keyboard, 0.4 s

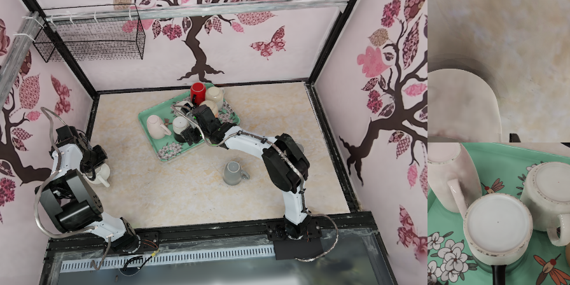R -111 823 539, -56 64 54, 70 0 72, 90. L -477 868 404, -3 96 27, 81 -14 57, 9. Camera 956, -2 87 49, 100 2 0

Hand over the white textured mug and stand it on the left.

L> a1 r1 s1 x9
